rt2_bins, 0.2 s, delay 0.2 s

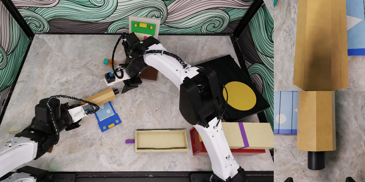R 376 57 68, -19 53 -83, 87 49 11, 57. L 282 227 41, 70 -24 -67, -70 -40 -59, 24. Camera 11 -5 708, 47 -1 -88, 0 -100 1

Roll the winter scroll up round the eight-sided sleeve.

0 126 131 121 128 127 128 98 128 127 128 128 128 128 255
